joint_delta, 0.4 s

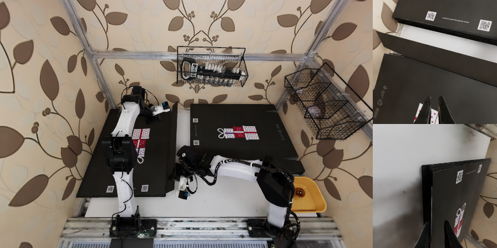R joints 58 111 74 -18 -22 -116, 199 138 90, -2 67 -74, -3 74 67, 16. L joints -1 124 121 -66 29 69, 496 220 182, 32 -48 -82, -93 -30 -19, 9. Camera -123 79 885, 64 -1 -77, -1 -100 1

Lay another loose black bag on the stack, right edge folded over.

R505505518478507507499 L500504499504500501499
